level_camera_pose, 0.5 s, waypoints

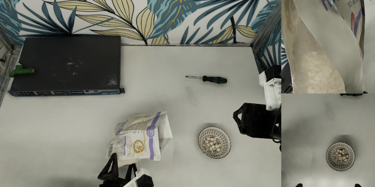R 256 488 200, -13 85 50, 99 16 -2, 55. L -53 679 133, 8 14 99, 69 70 -15, 72. Camera 818, 0 88 47, 100 0 0
R564622300487585550599516498055 L487670283508514599569570485072

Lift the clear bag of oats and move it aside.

R573648329474594522583511555055 L465676276512516598598511486032
